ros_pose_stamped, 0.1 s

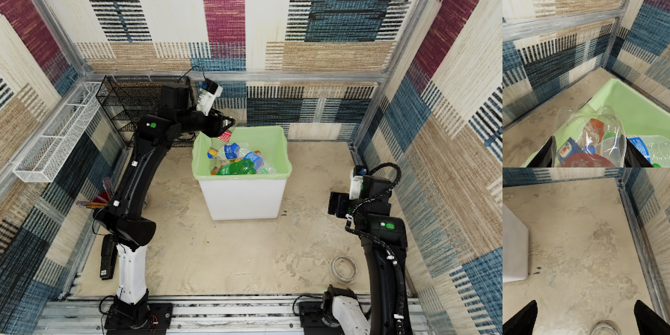R 267 -345 261, 69 -10 -72, -14 -99 0, 89. L 482 27 401, 56 -71 -42, -73 -67 17, 55. Camera -107 -49 914, 61 -1 -79, -1 -100 0
right_pose: {position: {x: 0.2672, y: -0.3452, z: 0.2613}, orientation: {x: 0.924, y: -0.063, z: 0.376, w: 0.027}}
right_gripper: {position: 0.0892}
left_pose: {position: {x: 0.4819, y: 0.0268, z: 0.4007}, orientation: {x: 0.788, y: -0.297, z: 0.461, w: 0.279}}
left_gripper: {position: 0.0550}

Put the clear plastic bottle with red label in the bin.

right_gripper: {position: 0.0904}
left_pose: {position: {x: 0.4884, y: 0.0038, z: 0.3703}, orientation: {x: 0.704, y: -0.466, z: 0.479, w: 0.240}}
left_gripper: {position: 0.0299}
